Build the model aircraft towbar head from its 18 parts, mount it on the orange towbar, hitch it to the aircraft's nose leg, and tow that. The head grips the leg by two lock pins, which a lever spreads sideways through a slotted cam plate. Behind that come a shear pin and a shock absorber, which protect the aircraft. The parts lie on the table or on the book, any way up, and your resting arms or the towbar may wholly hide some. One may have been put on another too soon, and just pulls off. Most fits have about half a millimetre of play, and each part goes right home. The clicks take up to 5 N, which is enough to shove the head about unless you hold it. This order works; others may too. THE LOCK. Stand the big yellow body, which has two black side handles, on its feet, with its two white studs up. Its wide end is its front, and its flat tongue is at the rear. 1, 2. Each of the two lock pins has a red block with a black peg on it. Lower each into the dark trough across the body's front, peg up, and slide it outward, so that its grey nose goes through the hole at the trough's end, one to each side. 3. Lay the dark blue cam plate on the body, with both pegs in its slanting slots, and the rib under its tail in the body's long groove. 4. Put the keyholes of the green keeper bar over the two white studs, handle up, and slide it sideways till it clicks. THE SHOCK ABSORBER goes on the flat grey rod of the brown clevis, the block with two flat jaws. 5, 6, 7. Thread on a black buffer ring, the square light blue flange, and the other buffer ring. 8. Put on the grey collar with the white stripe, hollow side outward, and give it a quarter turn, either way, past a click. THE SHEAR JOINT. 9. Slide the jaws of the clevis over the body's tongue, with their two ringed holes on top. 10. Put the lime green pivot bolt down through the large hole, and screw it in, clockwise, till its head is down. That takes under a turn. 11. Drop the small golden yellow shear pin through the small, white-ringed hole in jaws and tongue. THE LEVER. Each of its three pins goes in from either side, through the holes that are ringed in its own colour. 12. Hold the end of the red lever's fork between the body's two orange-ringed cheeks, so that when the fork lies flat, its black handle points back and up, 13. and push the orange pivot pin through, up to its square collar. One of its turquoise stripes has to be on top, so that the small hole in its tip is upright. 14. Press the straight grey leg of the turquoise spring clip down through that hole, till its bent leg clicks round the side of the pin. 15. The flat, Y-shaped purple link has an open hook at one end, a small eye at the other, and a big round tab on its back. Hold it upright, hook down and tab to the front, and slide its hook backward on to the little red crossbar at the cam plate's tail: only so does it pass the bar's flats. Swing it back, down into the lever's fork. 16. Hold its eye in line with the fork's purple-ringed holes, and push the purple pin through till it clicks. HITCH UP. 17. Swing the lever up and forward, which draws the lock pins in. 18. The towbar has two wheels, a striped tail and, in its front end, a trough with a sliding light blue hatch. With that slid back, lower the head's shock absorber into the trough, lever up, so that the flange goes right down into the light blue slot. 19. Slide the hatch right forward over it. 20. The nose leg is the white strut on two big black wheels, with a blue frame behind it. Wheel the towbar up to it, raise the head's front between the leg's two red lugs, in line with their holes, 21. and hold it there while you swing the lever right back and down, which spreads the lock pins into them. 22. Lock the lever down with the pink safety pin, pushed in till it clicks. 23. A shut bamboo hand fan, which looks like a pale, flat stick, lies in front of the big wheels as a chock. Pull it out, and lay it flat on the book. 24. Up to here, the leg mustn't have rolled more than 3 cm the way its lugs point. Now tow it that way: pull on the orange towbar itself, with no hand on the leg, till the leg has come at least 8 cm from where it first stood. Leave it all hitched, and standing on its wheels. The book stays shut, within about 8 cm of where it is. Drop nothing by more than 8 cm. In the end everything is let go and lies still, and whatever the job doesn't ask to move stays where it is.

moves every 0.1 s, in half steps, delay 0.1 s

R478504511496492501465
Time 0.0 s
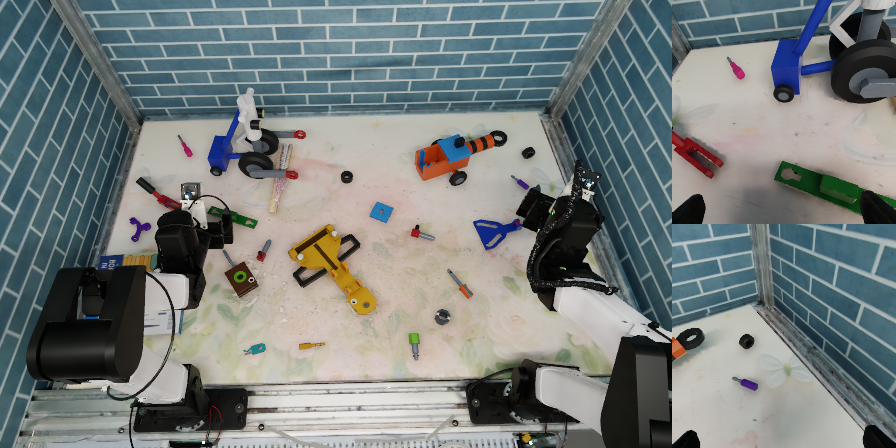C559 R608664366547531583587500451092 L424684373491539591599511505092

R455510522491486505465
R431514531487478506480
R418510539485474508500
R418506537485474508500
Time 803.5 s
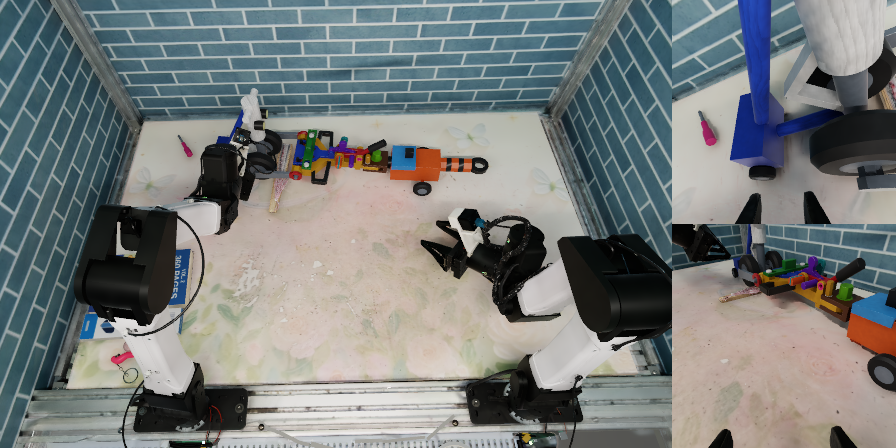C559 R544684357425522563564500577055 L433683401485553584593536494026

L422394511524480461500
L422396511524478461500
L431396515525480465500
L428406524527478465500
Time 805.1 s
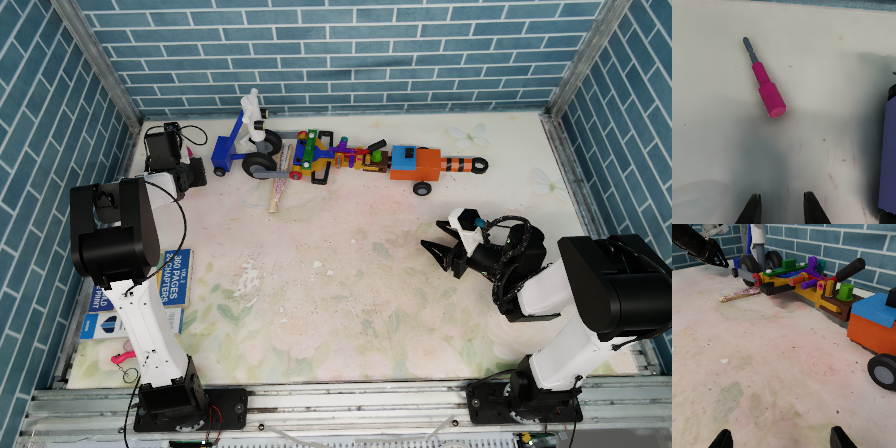C559 R544684357425522563564500577055 L405698413486568572598502518026

L477426561536494501500
L478428557536494501500
L478428555536496501500
L478424557536496501500
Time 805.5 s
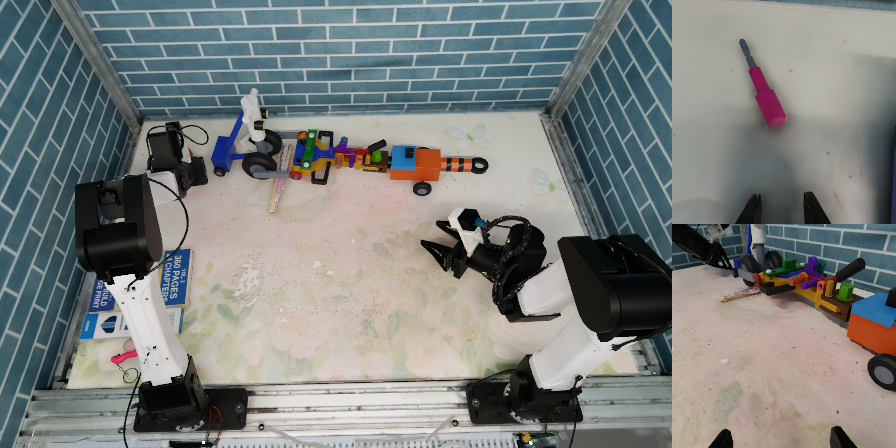C559 R544684357425522563564500577055 L404701415486568572598502518026

L478422557536496501500
L478418555536496501500
L479416552536496501500
L477416547534494501500
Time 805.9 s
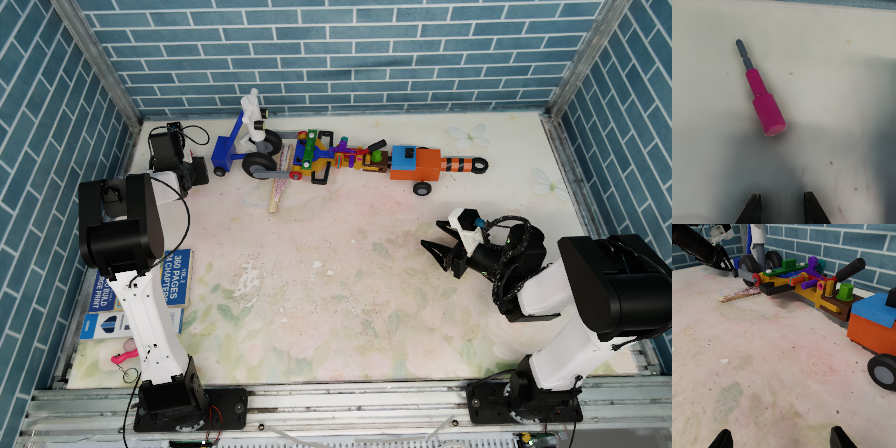C559 R544684357425522563564500577055 L404702417486568572598502518026

L477416545534494501500
L478416543534494501500
L478416543534496501500
L480416544534496501500
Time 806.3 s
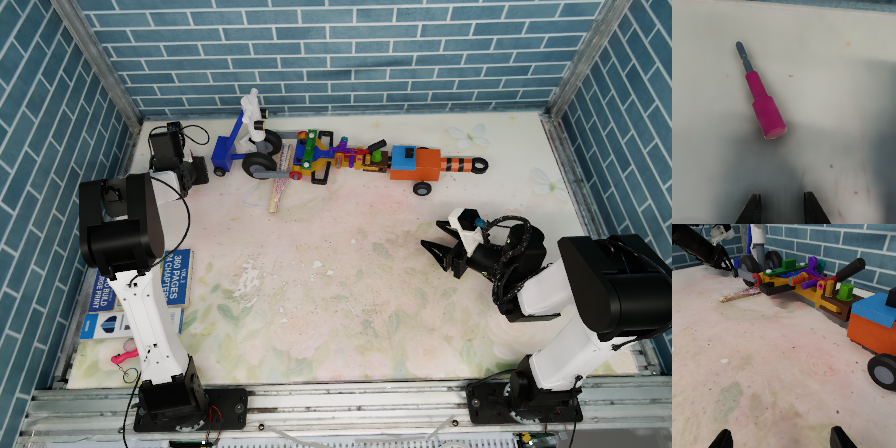C559 R544684357425522563564500577055 L404701418486566574598501518026

L480420540532496502500
L485428534528496502500
L492442525522498503500
L497452518516500502500
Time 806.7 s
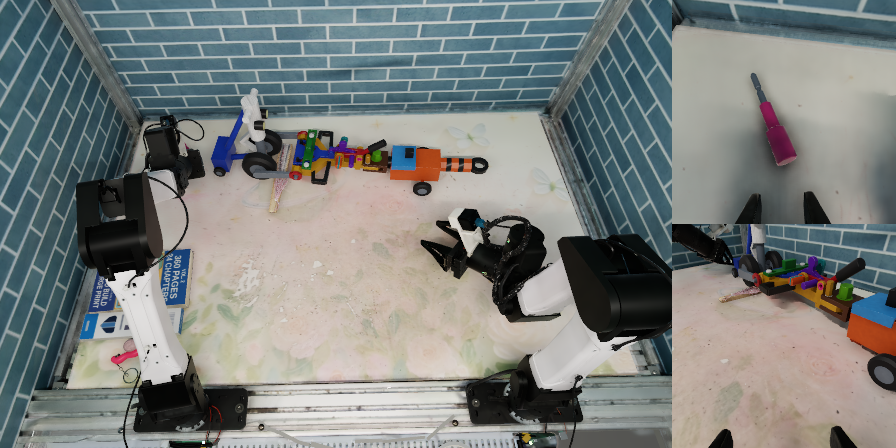C559 R544684357425522563564500577055 L402696421484560579598499520026

L498462512512500502500
L499470508508500501500
L499478504
L500490500
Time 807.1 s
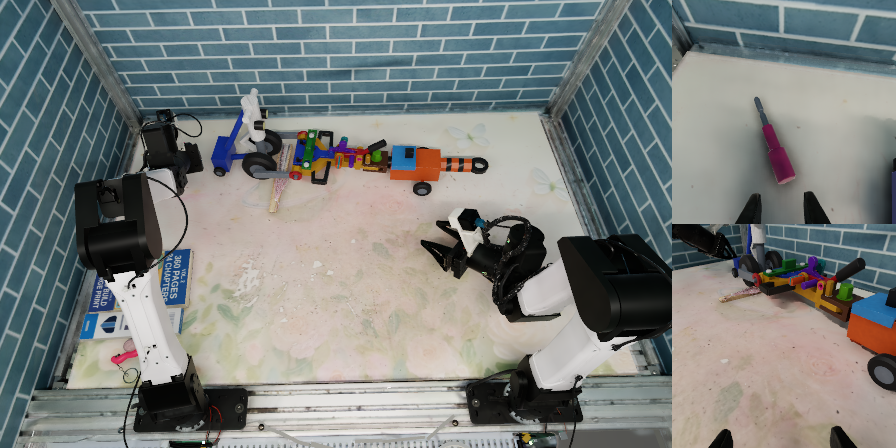C559 R544684357425522563564500577055 L401691423484555582598499520026

hold
L501508496
L501508496
L501508496
L501508496
L501508496
L501508496
L501508496
L501508496
L500508498
L500506498
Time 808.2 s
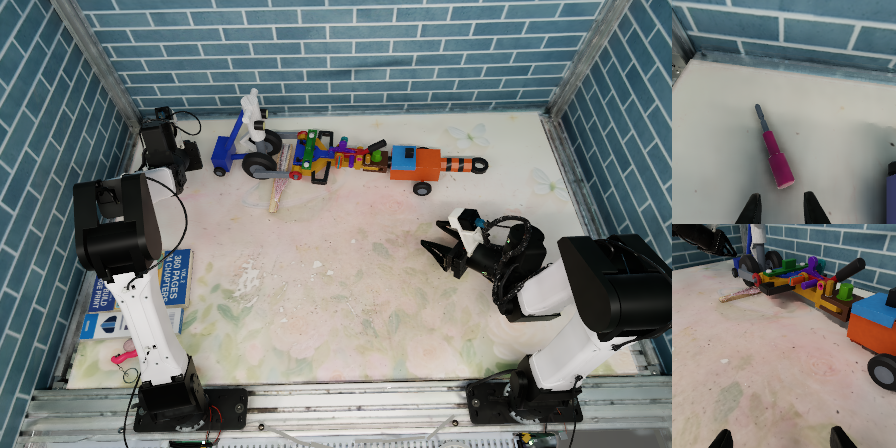C559 R544684357425522563564500577055 L401691423484556582598499520026

L500506498
L500504498
L500504500
L499520510500502502511
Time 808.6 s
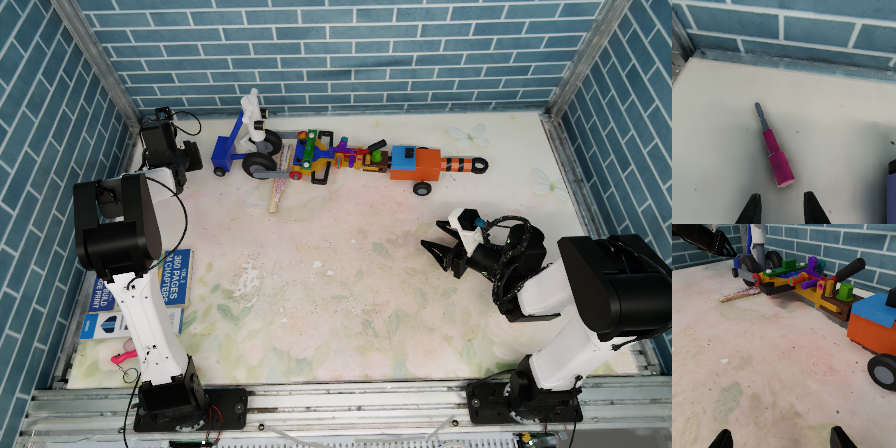C559 R544684357425522563564500577055 L401691423484556581598499520026

L496532518500502502511
L494540525500502502506
L494544525
L497544522
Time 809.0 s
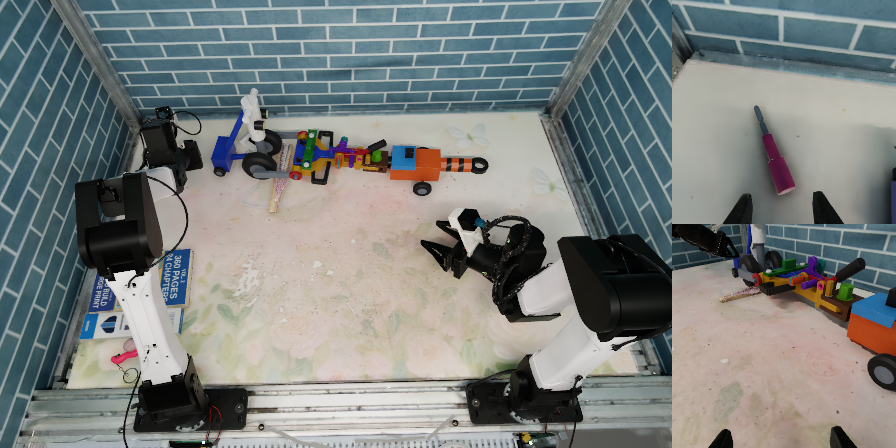C559 R544684357425522563564500577055 L401693425484556582598499520036

L497538520
L497532522
L497532522
L497534520
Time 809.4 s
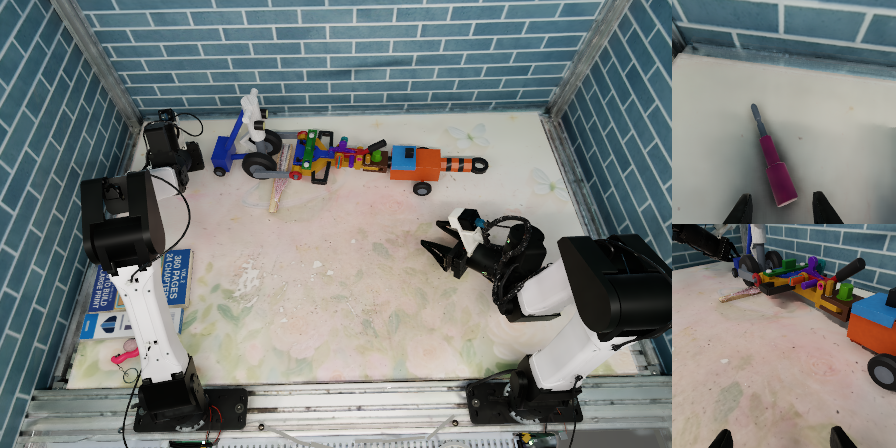C559 R544684357425522563564500577055 L401696427484556581598499520036

L497536518
L498534516
L498528512
L499524510
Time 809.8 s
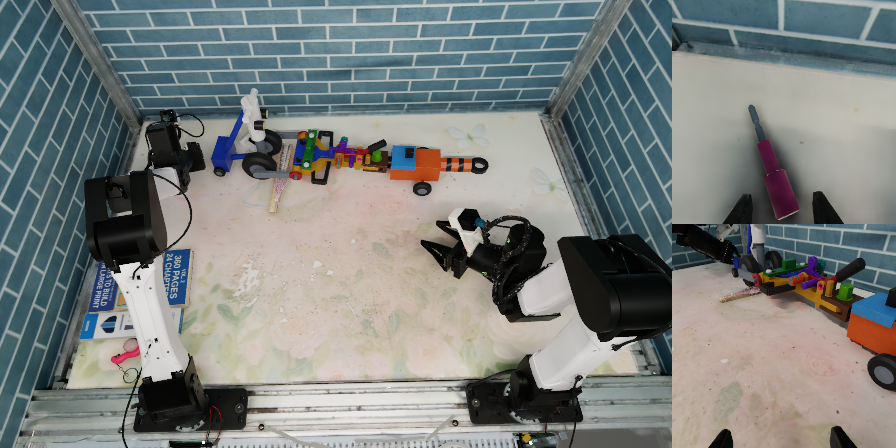C559 R544684357425522563564500577055 L400698428484556581598499520036

L499520510
L499520510
L499522508
L499524506
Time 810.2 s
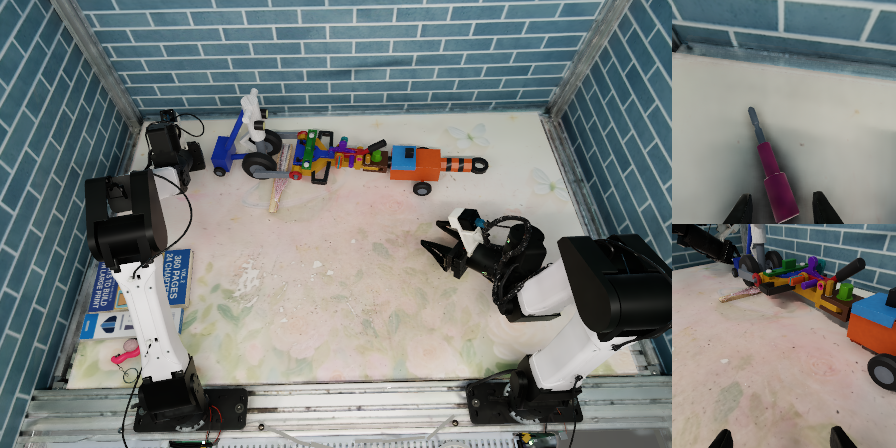C559 R544684357425522563564500577055 L400698429484555582598499520036

L499522504
L500512502
hold
L500496502
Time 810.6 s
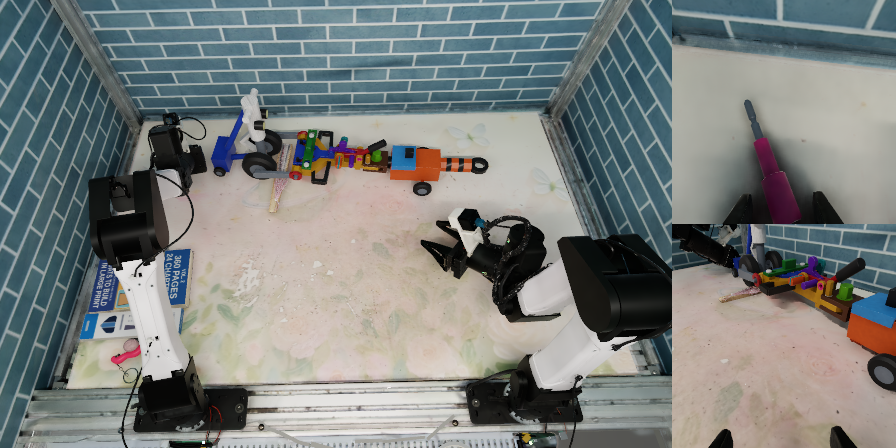C559 R544684357425522563564500577055 L400701429484556581598500520036

hold
hold
L500500500500500500469
L500500500500500500469
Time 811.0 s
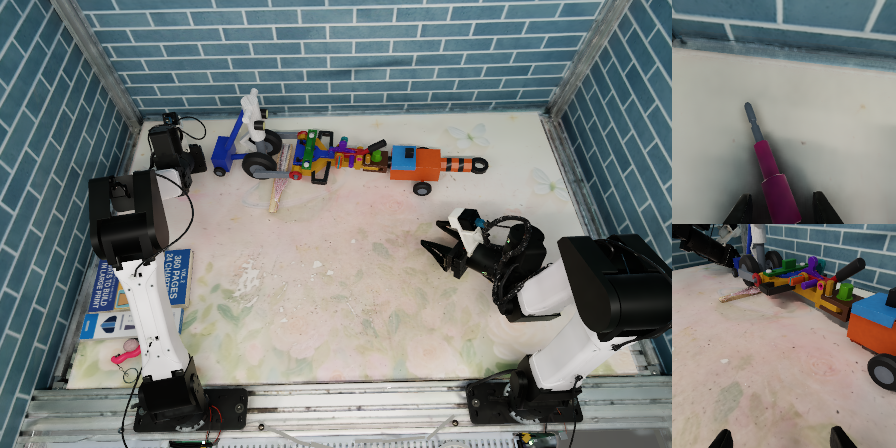C559 R544684357425522563564500577055 L400701429484556582598500520018

L500500500500500500484
L500500500500500500491
L500500500500500500491
L500500500500500500491
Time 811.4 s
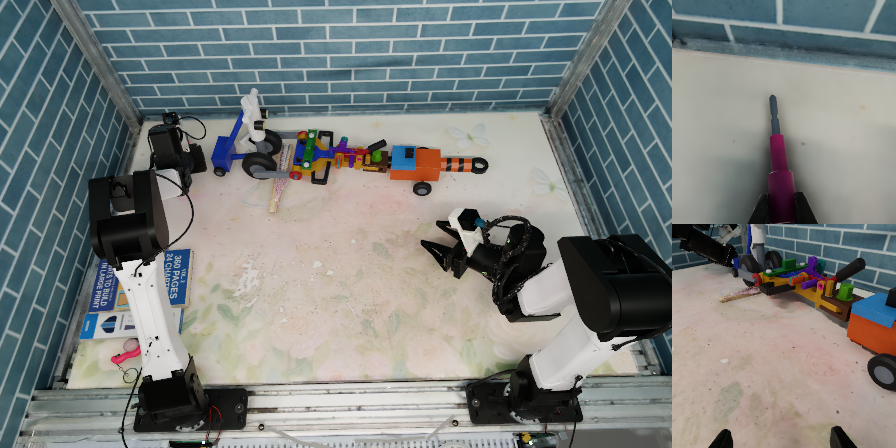C559 R544684357425522563564500577055 L400701429484556582598500519015

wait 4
R497484506498500500500 L496482487
R495468509496498499500 L491464477
R491448533488498500500 L495436453
R488438555482498501500 L500406431
R487458561469496502500 L506388426
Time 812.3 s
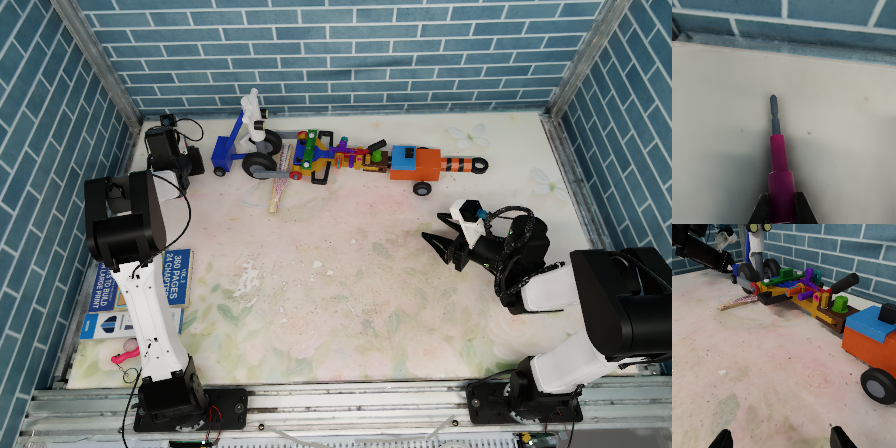C559 R544675363425521563564499577055 L399699424484558580598500520015

R485486550459496502500 L514384431
R483504538455496502500 L516402430
R481510534455496504500 L529432423
R479514533455496504500 L539448421494502499490
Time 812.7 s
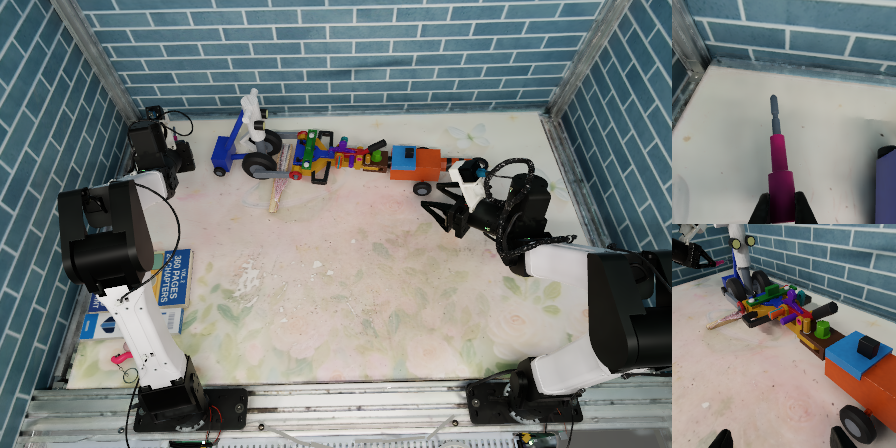C559 R543669374425530559564510576055 L401681413484555582598500520015

R479512535457496502500 L547452422496504499490
R477512535459496502500 L562456430496504499490
R477510533461496503500 L579462438498506500490
R477514531461496503500 L589470444498506500490
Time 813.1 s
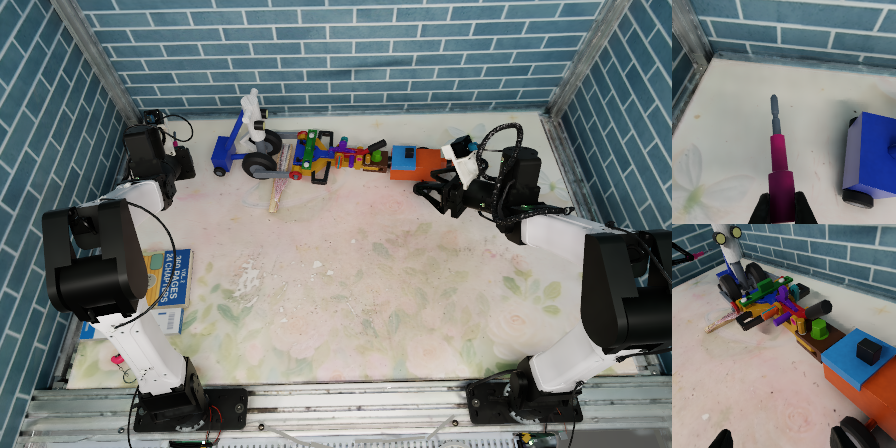C559 R541669381424537554563521575055 L408676405487555582599500516014

R480514529461496503500 L588482448496506499490
R478512529461496503500 L585488453496504499490
R476512527461496503500 L584490459498502500490
R475512523461496503500 L586492460498502500490
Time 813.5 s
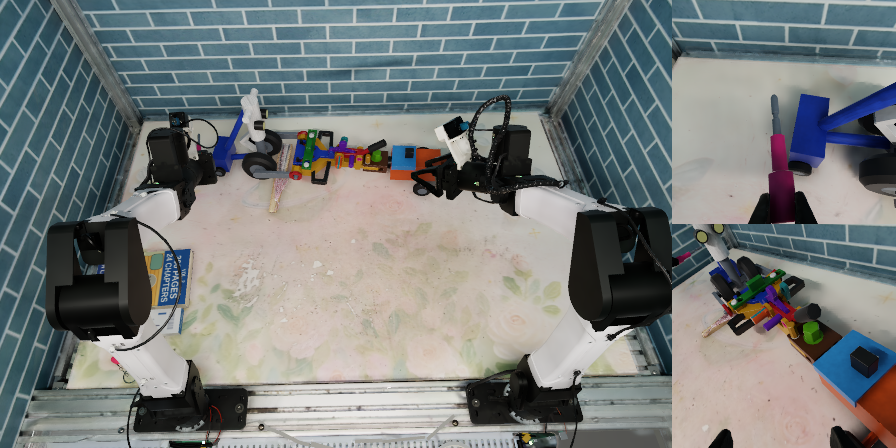C559 R539669389424544548563531571055 L423674400492556583600500509014

R475512519461496503500 L584494459500502500490
R476512515461496503500 L582492461500502500490
R476512513463496503500 L578490461502502500490
R475512509463496503500 L577488458502500500490
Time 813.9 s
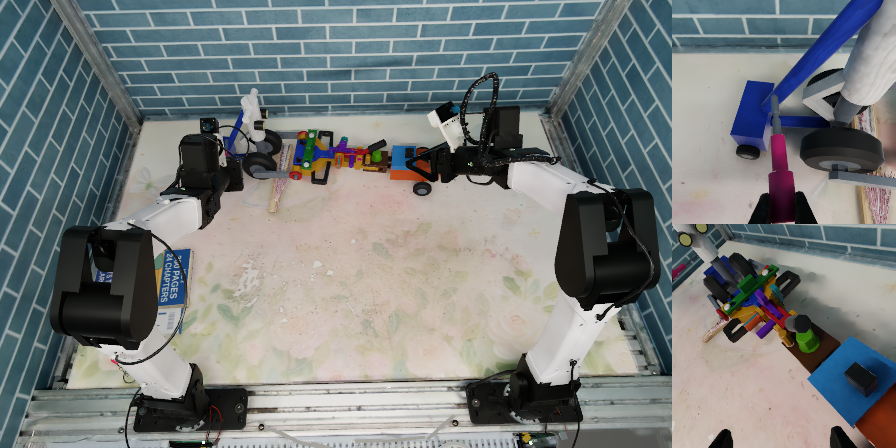C559 R537669395424550541563541566055 L439675396497557582600500503014

R475514507461496503500 L577488456502500500490
R473512504461496503500 L575488452502500500490
R473512502461496503500 L572490449502502500490
R474512498461496503500 L568494445502502500490
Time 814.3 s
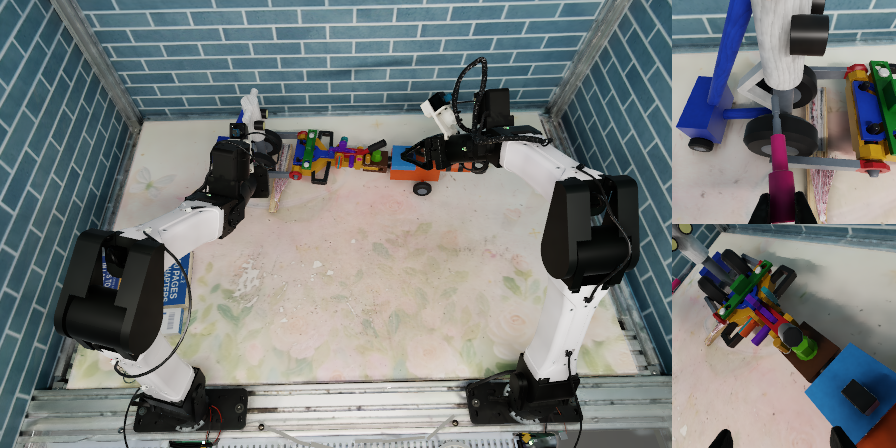C559 R534670400424556533563550560055 L455674391502556583600501497014

R475512494461496503500 L565492442502502500490
R475512490461496503500 L565492440504502501490
R475512488461496503500 L565490440504502501490
R476512484462496501500 L562490436504500499490
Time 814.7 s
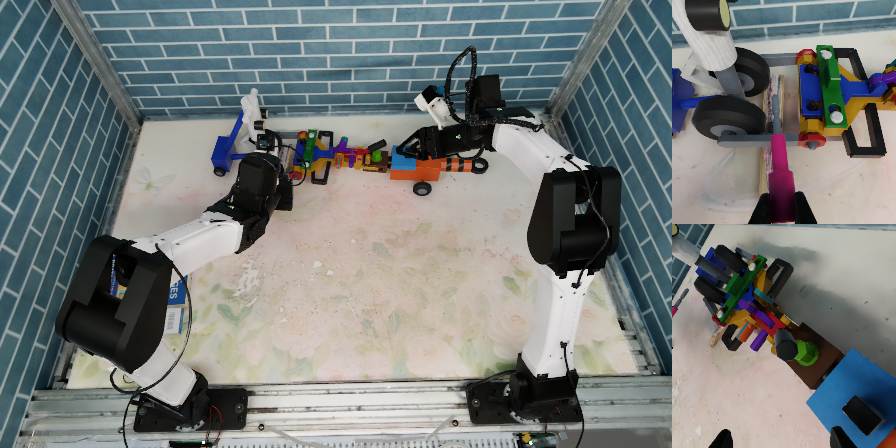C559 R533671403424560526563557553055 L467675384507556583600501491014

R476512481462496501500 L558488435506500499490
R477512479462496501500 L554488433506500499490
R479512475465498501500 L553488437506500499490
R481512475469498502500 L555488439506502499490
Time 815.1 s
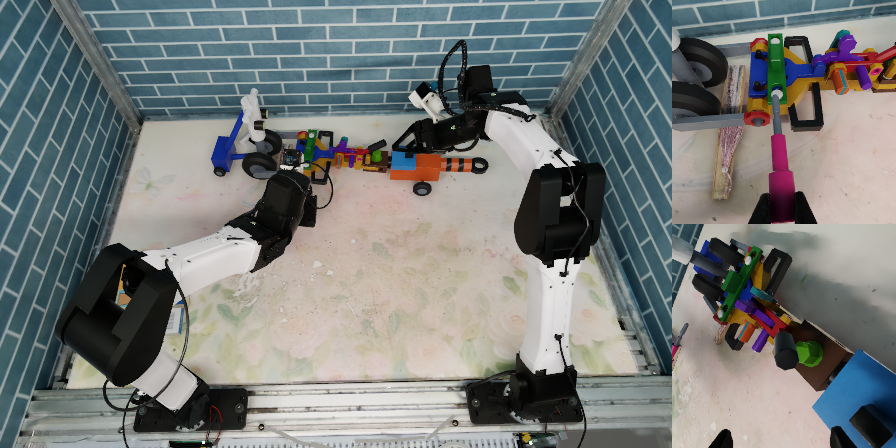C559 R531671404425563519563562546055 L480674375512555583599501485014

R482512473471498502500 L555490441506502499490
R483508479477498503500 L558498458506500499490
R484506482483498504500 L564504477506500497490
R486506482485498504500 L564510493506498497490
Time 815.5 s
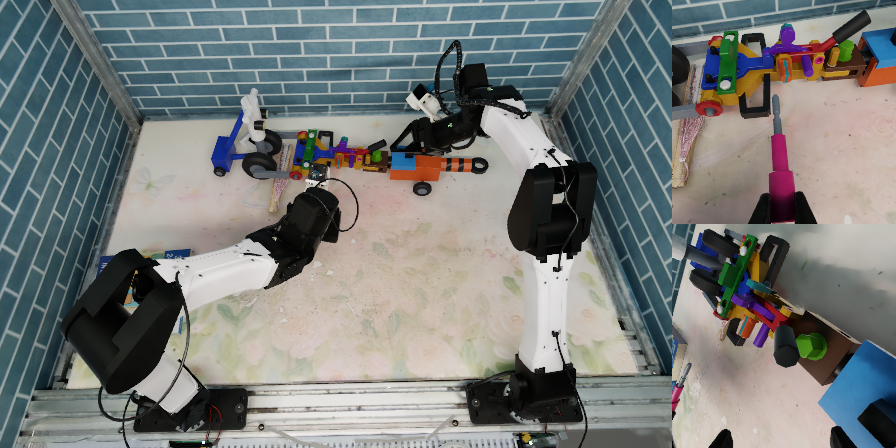C559 R530672402425565514564565541055 L494676368518553583598501478014

R486504484489496505500 L557516524506496499490
R486504486492496503500 L550516545506494497490
R488502488494496503500 L544516561508492497490
R491500493495498503500 L534520557506492497490
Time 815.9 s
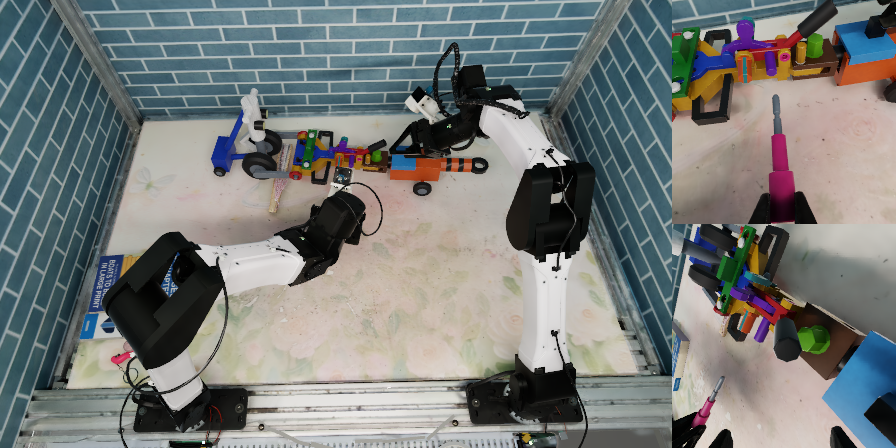C559 R529673401425565511563567539055 L503680373519553583597501477014

R494498497 L523518552506492499490
L514514544506492499490
L509508538506494499490
L505504525504496499490
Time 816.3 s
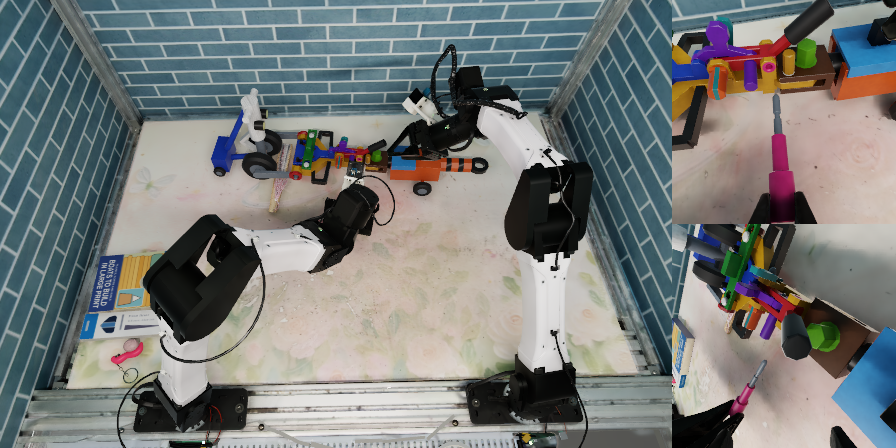C559 R528673400424564510562568538055 L508686381518552584598501479014

L499500522
L499498522
L499498522
L499502520
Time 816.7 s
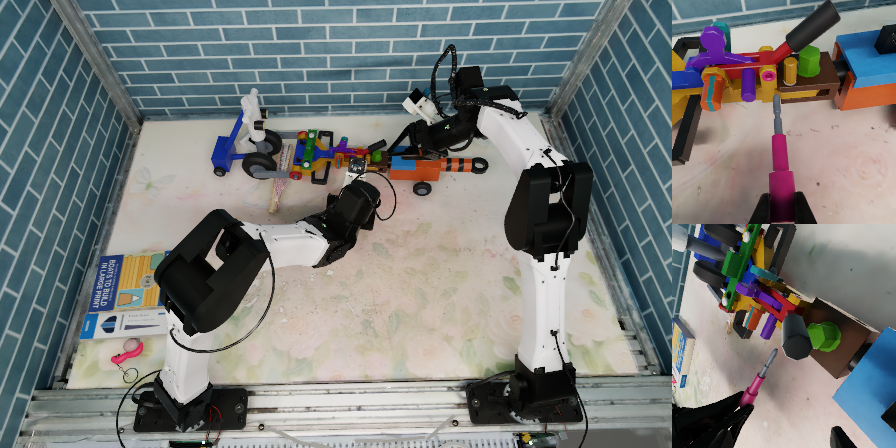C559 R528673400424564510562568538055 L508686384518551584598500480014

L500504516
L500504516
L500502514
L499498510
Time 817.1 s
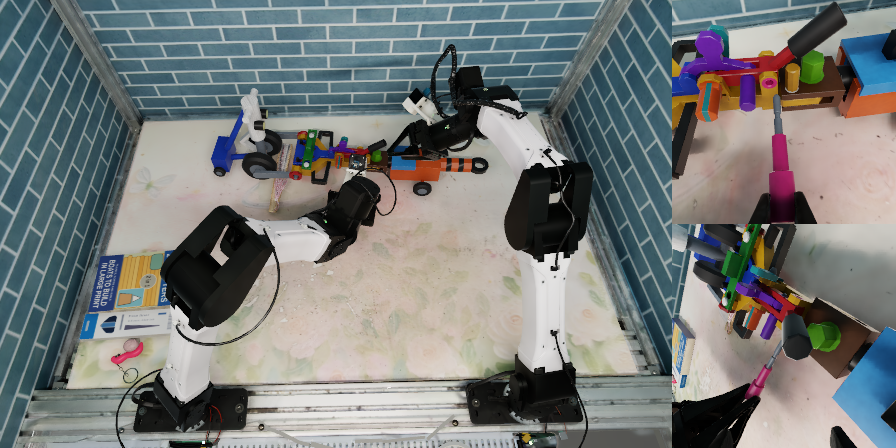C559 R528673400424564510562568538055 L508687387518551584598500479014

L497498506
L498498502
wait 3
L500498500
L504498501500496502490
